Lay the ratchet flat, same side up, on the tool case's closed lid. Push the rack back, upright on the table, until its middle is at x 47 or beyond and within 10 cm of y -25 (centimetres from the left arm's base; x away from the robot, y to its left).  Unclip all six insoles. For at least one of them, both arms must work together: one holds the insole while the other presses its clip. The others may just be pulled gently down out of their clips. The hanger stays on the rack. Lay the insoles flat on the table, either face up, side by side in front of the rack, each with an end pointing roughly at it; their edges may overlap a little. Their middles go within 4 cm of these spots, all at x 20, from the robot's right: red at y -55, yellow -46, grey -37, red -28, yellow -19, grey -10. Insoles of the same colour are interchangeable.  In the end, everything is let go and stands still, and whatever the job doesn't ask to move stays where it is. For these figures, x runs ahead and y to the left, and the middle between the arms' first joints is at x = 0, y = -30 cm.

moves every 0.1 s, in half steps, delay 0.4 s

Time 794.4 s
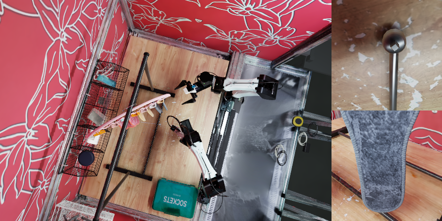C584 R519786299412522458456500590093 L535814240501600499551501586049

R433502460491500525500 L500530504500502500495
R411492446488500536500 L503560508500502500495
R406472451490504540500 L503576508500502500492
R408448461492506541500 L502578501498500499492
R416422474493508539495 L499560502502500501492
R427428480495508531495 L499544506505500503493
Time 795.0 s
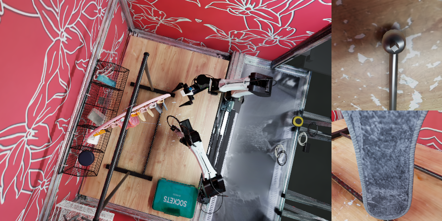C584 R512793293413520454454502589093 L534816241501600499551501586045

R455456488495506518492 L500528504504500502495
R474480493495506509492 L499518502
R486490497495504504492 L501514498
R488494496496504503492 L502510496
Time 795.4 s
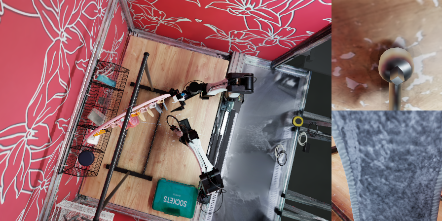C584 R500789287411507455454497589090 L535826241501600497551502586034

R489494494497502501492 L502510496
R489496494497502501492 L503510495
R491496495497500501492 L503510495
R492496498499500502492 L503508495
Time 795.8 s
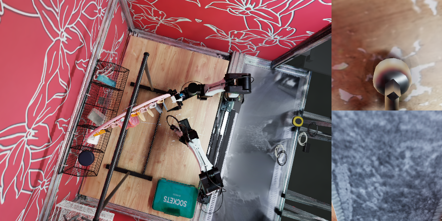C584 R498788287410504456456496590078 L534827242501600498551501586032

R496496500499500502492 L501504498
R498496499499500502492
R500498500499500502492
R500498500500500500492
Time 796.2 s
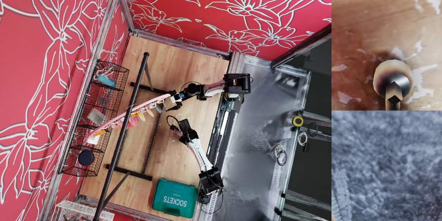C584 R497788286410503456456497590066 L535828241501600498551501586032

R500500500500500500495
R500500500500500500506
hold
hold
